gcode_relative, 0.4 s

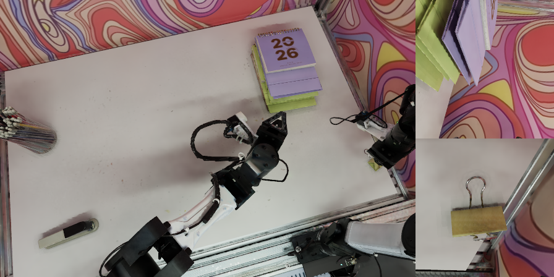R 181 -519 81, -18 -27 -95, 38 -91 18, 66. L 333 -241 137, 68 -70 -20, 21 -8 98, 37. Camera 142 4 790, 28 -7 -96, -25 -97 0

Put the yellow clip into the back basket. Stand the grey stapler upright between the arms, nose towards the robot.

T1 G91 G1 X0.0 Y0.0 Z0.0 A0.0 B0.0 C0.0 S66.1
T2 G91 G1 X-13.6 Y50.8 Z-2.3 A5.0 B7.0 C2.7 S57.8
